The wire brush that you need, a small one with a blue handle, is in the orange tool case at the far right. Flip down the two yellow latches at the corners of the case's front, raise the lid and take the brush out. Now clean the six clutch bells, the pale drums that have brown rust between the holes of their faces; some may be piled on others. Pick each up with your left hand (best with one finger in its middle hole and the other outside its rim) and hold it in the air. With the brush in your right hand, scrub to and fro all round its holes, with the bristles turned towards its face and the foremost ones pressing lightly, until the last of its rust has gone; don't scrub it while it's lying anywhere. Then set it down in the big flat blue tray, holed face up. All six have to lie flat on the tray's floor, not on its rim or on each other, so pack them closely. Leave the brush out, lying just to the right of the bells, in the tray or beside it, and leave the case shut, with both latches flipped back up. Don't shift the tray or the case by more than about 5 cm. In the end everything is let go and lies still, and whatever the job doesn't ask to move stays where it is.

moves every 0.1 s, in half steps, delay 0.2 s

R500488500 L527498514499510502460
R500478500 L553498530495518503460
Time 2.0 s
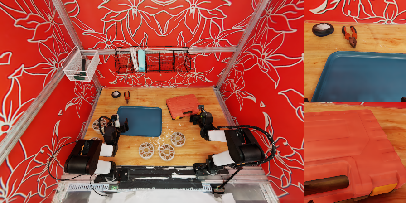C551 R581699379504545589600493500091 L438693366503522597600498497091

R500466500 L574496545493526505460
R501464506 L558492540496520505460
R502472510499492494460 L559496538496522505462
R504486511493484489460 L566500539494524508481
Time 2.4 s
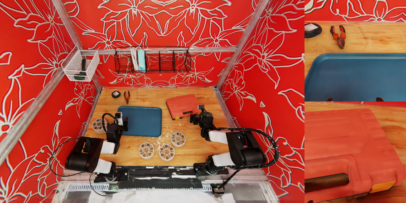C551 R581697378504545589600493500091 L447692371512524596599499488025

R503490513490478484460 L581496549494530508500
R498486512493480486476 L565492538496524507500
R495486512494476485485 L563496537496524507500
R495488509493472484500 L569502536494526508500
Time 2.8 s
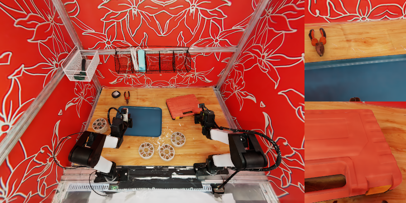C551 R582697379501550587599488506031 L457692377522527594597500477002

R500488510491470482500 L584500546494532508500
R497486510494476485500 L564496535495526506500
R492490509491474485500 L566498533495526506500
R494494508490472484500 L570502534494528508500
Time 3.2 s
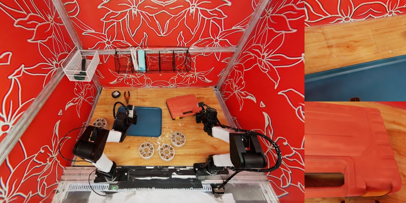C551 R583696380495554584597481517029 L467691383533530590594501465002

R500494510488470483500 L587502543494532508500
R498498509491476485500 L567500532495526506500
R496504505489474485500 L565500531495528506500
R495506503487472484500 L570502532494528508500
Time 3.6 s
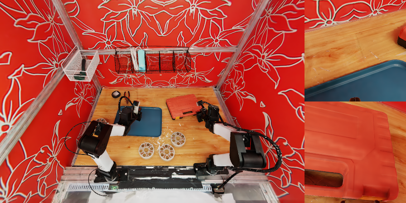C551 R584695382491557581593475528029 L477691389543533584589502454002

R499502507486470483500 L587500543494534508500
R498498506490476487500 L570500529495528506500
R495500503489474485500 L568504528494528508500
R494504501486472486500 L570508529492530509500
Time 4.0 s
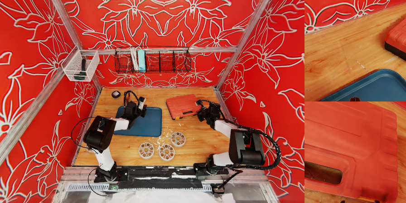C551 R584695383487563577587470540029 L488690395552536577582503443002

R499504504486470483500 L585504539492534509500
R500502503489476488500 L568504525495528506500
R498504499487476487500 L567506522494528508500
R497506497486474486500 L571510524491530508500
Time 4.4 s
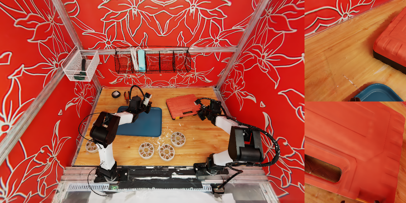C551 R585695383484567572580466549029 L496689400559539571576503435002

R499502502484470484500 L585506539491534508500
R499502502487476487500 L566506523492528506500
R498504499486476489500 L566512518492528506500
R498506496485472487500 L568516518491530508500
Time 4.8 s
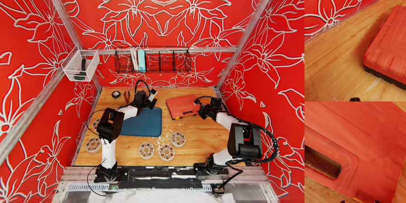C551 R586695385482573566570463561029 L508688408567542561566504425002

R500506500483470486500 L583514532491534508500
R498502499488476490500 L561514517492528506500
R498504496485474487500 L559526513491526508500
R498508493481470485500 L562540512489524507500
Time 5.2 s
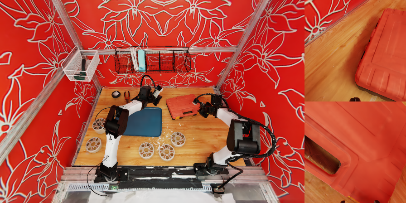C551 R586696386481577561562461569029 L517688413572544553558503418002

R500506497481470485500 L563538518492522506500
R501506496481468482500 L556554510493516505500
R502508491480468481500 L547560503493512505500
R503510490478470482500 L539552506496508502500
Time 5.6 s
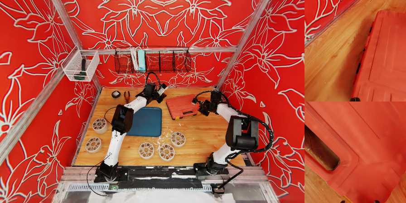C551 R587695387480582554549461578029 L526691417576547545550503414002

R505512491477468478500 L526536506497506500500
R506512489473464476500 L516518503
R509512489473460473500 L509502502
R507512488470456470500 L507496504
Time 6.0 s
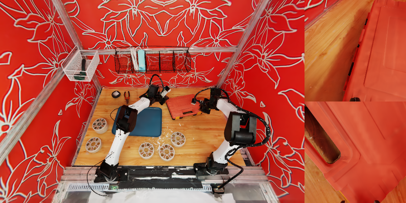C551 R588695389481587545534463586029 L531699418576550542548501412002

R504514483469454469500 L509498502
R502514481467452470500 L507502501
R504516480466452469500 L504508498
R505518478466452469500 L503510497
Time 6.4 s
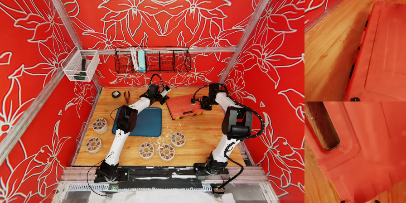C551 R590695392488594533509468594029 L532697418576549542548501412002

R505524475471462476500 L501506498
R501526470473472483500
R501528470476480488500 L503496500
R499526479482484490500 L502496501
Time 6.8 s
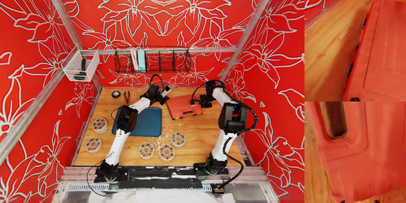C551 R592697393495597523488477596029 L532699418577549541547500412002

R497524482484486492500
R496518483487488494500
R494514485487492497500
R494510485488494498500
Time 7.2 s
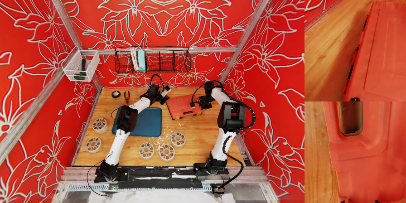C551 R592699392498598519482481596029 L532698418577549541547501412002

R494508485490494500500
R493508484490496500500
R493508484490496500500
R493508486490496500500
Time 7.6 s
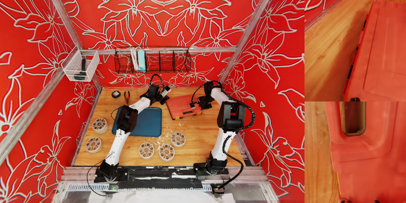C551 R592700392498598518480482596029 L532698418577549541547501412002

R496506489492498501500
R498502493
R501498496
hold
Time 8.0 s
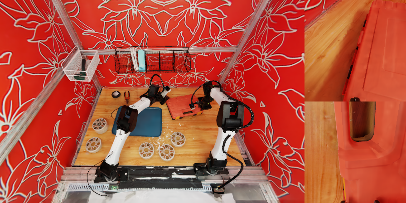C551 R591701390498599514479486597029 L532698418577549541547501412002

hold
hold
hold
hold
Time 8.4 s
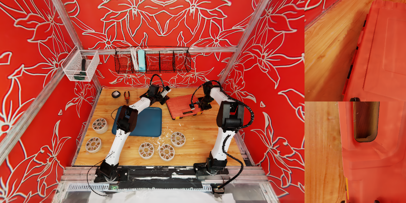C551 R591701390498599513479487597029 L532698418577549541547501411002

R497508500 L497514497497500503500
R494518501 L494528495495498503500
R494522501 L491538492492498506500
R494524498 L491542492492498506500
R495524496 L488546493491498508500
R495522496 L488540493492498506500
R495520496 L488538493492498506500
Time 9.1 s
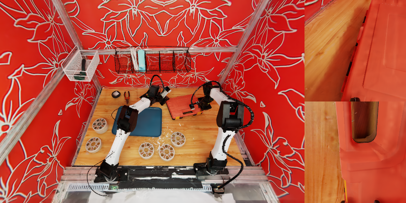C551 R591702390498599514479486597029 L532701418576551540546500411002

R494520495 L486544491491498508500
R494522495 L485550490491496508500
R495522493 L483556489488496508500
R495522493 L483560489487496510500
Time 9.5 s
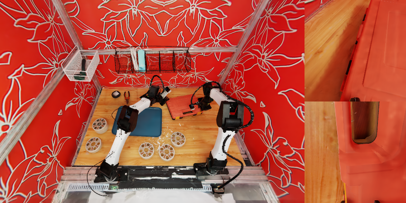C551 R591703390498599515479485597029 L532701418576551540546500411002

R494520495 L483560489487496510500
R494518495 L483558489487496510500
R495516496 L483560489487496510500
R494516495 L482558488487496510500
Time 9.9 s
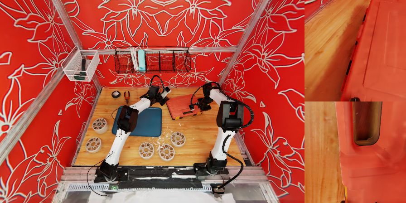C551 R591704390498599515479485597029 L532701418577550540546500411002

R495516493 L483560489487496510500
R497514495 L485558487487496510500
R497510497 L484558484485498509500
R497510497 L484556484484498510500
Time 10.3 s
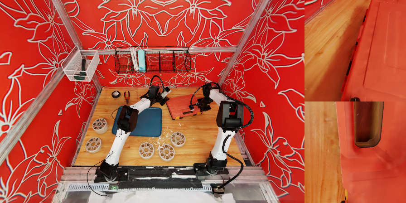C551 R591704390498599515479485597029 L532701418577550540546501411002

R497510497 L484556484484498510500
R497510497 L486558483484498510500
R494502508502502501500 L484558484484496510500
R491496521504504501500 L486558483484496510500
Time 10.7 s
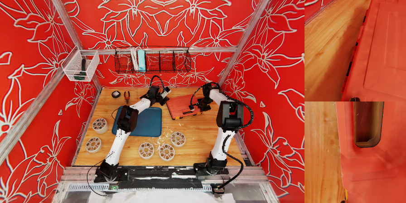C551 R591704390498599515479485597029 L532701418577549540546501411002

R491496526507502501500 L484558484484496510500
R492496532509502502500 L484558484483498512500
R495502522515502504500 L484556484483498512500
R496508515521502507500 L486556483483498512500
R495518503518502507500 L487554484484498510500
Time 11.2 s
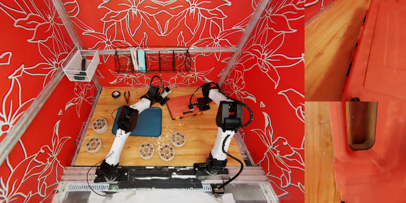C551 R590704391498599515479485596029 L532701418577549541546501411002

R495522496511502506500 L487554484484498510500
R496526492502502507500 L486554486484498510500
R497532485496502507500 L486554486484498510500
R495536481494502508500 L487554484484498510500
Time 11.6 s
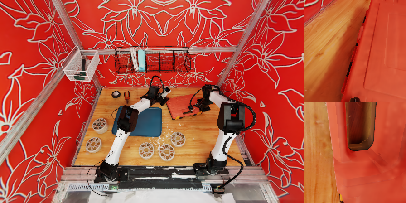C551 R590704391499597523479477595029 L532701418577549541546501411002

R496540476491502508500 L487554484484498510500
R497544472488502508500 L487554484484498510500
R495548468485502509500 L487554484484498510500
R497548469485502509500 L487554484484498510500
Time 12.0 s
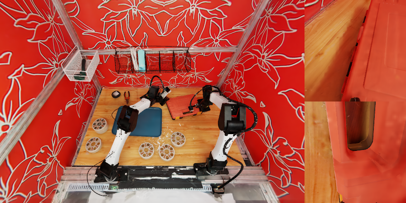C551 R590704391498596526479474594029 L532701418577549541546501411002

R497548469485502509500 L487554484484498510500
R497548469484502507500 L486554486484498510500
R497548469484502507500 L486554486484498510500
R497548469482502506500 L487554484484498510500
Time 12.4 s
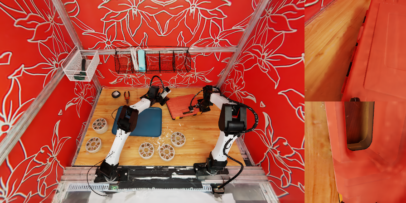C551 R590704391498596528479472594029 L532701418577549541546501411002

R497548469482502506500 L487554484484498510500
R497548469482502506500 L487554484484498510500
R497548469482502506500 L487554484484498510500
R497548469482502506500 L487554484484498510500
R495560459476500507506 L487554484484498510500
R494572448469498506506 L486554486484498510500
R493572445469498506508 L487554484484498510500
R496572442468498505500 L487554484484498510500
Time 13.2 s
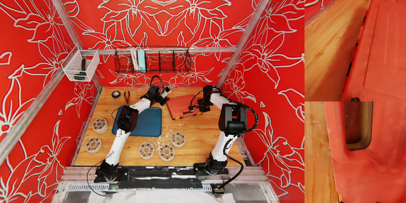C551 R590704391497596529479471594033 L532701418577549541546501411002

R497572438468500505508 L487554484484498510500
R495574434468500505507 L486554486484498510500
R498570436472500506509 L487554484484498510500
R497566441474500507506 L487554484484498510500
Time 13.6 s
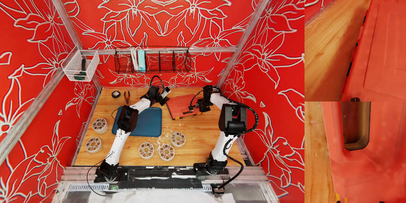C551 R590704391497596529479471594040 L532701418577549541546501411002

R498562439476500507511 L487554484484498510500
R500558438476500507508 L486554486484498510500
R499552448485500509513 L487554484484498510500
R499542460495498509509 L487554484484498510500
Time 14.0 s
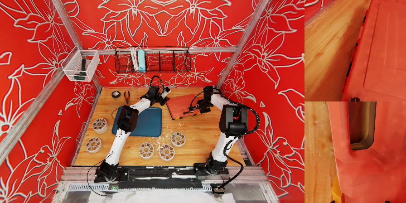C551 R591704390498595530480470593049 L532701418577549541546501411002

R499534470499498507512 L487554484484498510500
R499530476501498506508 L486554486484498510500
R502488481503498505505 L487554484484498510500
R503446490509496505500 L487554484484498510500
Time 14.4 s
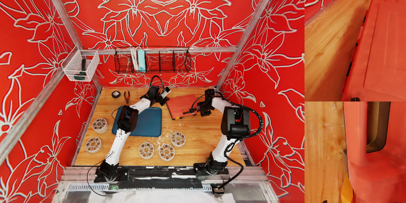C551 R591706387495594534481465592067 L532701418577549541546501411002

R503446490506496505500 L487554484484498510500
R502448494507498504500 L486554486484498510500
R506454502510500503500 L487554484484498510500
R506462505510500500500 L487554484484498510500
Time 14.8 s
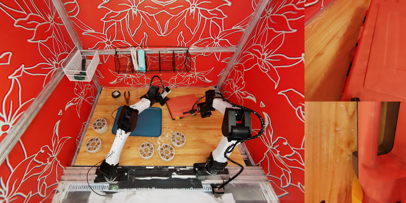C551 R590705385493594533480466592067 L532701418577549541546501411002

R506462508510500500500 L487554484484498510500
R506462508510500500500 L487554484484498510500
R506468508510500500500 L487554484484498510500
R504476508507500501500 L487554484484498510500
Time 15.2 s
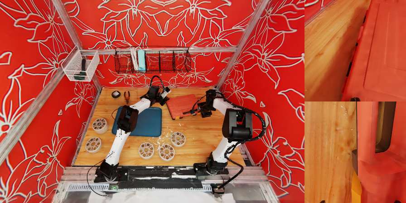C551 R590703384493594534480465592067 L532701418577549541546501411002

R501486508 L486554486484498510500
R499494507 L486554486484498510500
L487554484484498510500
L487554484484498510500
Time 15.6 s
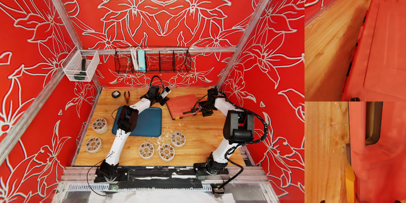C551 R591700385493593537480462590067 L532701418577549541546501411002

L487554484484498510500
L487554484484498510500
L487554484484498510500
L487554484484498510500
L486554486484498510500
L486554486484498510500
L487554484484498510500
L487554484484498510500
L487554484484498510500
L487554484484498510500
L487554484484498510500
L487554484484498510500
L486554486484498510500
R470502496496500499461 L487554484484498510500
R441500493490500500461 L487554484484498510500
R418498489487502497478 L487554484484498510500
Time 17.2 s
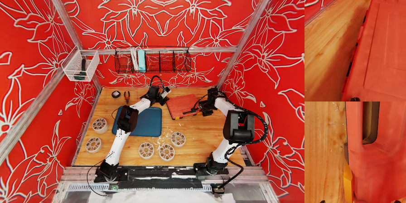C551 R591699385493592537480462590059 L532701418577549541546501411002

R438500490487504497500 L486554486484498510500
R446504484485508496500 L484554484484498510500
R446506481483510496500 L487554484484498510500
R433504481481510495500 L487554484484498510500
